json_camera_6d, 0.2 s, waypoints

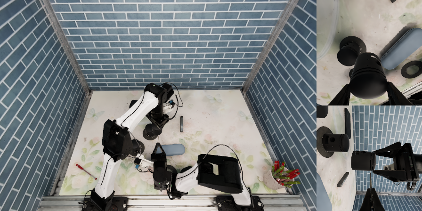R 1 196 809, -6 -76 65, -8 -64 -76, 2. L -5 96 862, 0 62 79, 70 56 -44, 56. Camera 889, 0 -64 -77
{"right": {"position": [0.001, 0.196, 0.809], "rotation": [-0.995, 0.094, 0.025, -0.080, -0.642, -0.762], "gripper": 0.002}, "left": {"position": [-0.005, 0.096, 0.862], "rotation": [0.709, -0.556, 0.433, 0.705, 0.557, -0.440], "gripper": 0.056}}

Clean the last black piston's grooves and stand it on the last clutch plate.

{"right": {"position": [0.003, 0.187, 0.809], "rotation": [-1.000, 0.013, 0.012, -0.017, -0.639, -0.769], "gripper": 0.000}, "left": {"position": [-0.007, 0.103, 0.858], "rotation": [0.718, -0.528, 0.454, 0.696, 0.548, -0.464], "gripper": 0.015}}
